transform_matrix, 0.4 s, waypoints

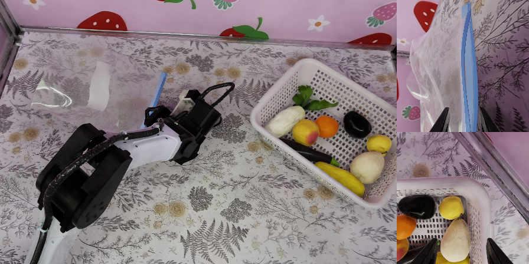R 377 -459 151, 26 -12 -96, -66 -75 -8, 53. L 461 124 31, 69 52 -50, -18 -55 -82, 32. Camera -17 4 839, 48 0 -88, 5 -100 2
right matrix: 0.703 -0.661 0.263 0.377 -0.655 -0.746 -0.124 -0.459 0.278 -0.085 -0.957 0.151; gripper: 0.053
left matrix: 0.702 -0.176 0.691 0.461 -0.652 -0.549 0.523 0.124 0.287 -0.817 -0.499 0.031; gripper: 0.032

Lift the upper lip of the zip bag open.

right matrix: 0.568 -0.767 0.299 0.390 -0.736 -0.635 -0.232 -0.390 0.368 -0.088 -0.925 0.162; gripper: 0.065
left matrix: 0.709 -0.175 0.683 0.468 -0.645 -0.552 0.528 0.144 0.285 -0.815 -0.504 0.028; gripper: 0.030
